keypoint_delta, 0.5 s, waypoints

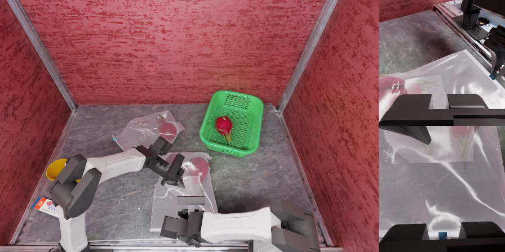R 5 867 206, -6 88 48, 100 6 2, 10. L -22 836 372, 77 55 -31, -41 6 -91, 0. Camera 886, 1 77 64, 100 -1 0

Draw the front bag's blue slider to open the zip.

R574501503512499504492497504 L488518500491514504490516505
